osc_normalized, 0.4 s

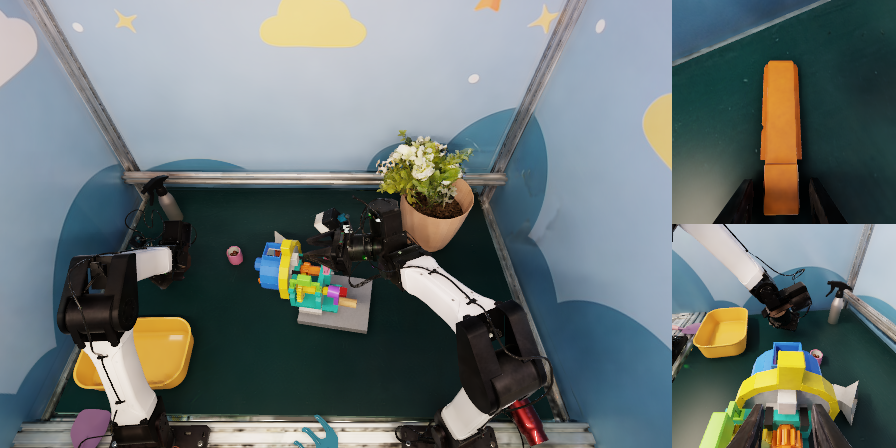R 345 -12 245, 15 96 -25, 99 -15 2, 37. L 426 432 17, 31 59 -74, 88 -47 0, 41. Camera -117 -63 898, 63 0 -77, 0 -100 0

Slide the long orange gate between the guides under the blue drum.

[0.000, 0.000, 0.000, 0.000, 0.000, 0.000, 0.25, -0.001, 0.002, -0.002, 0.000, 0.000, 0.000, 0.15]
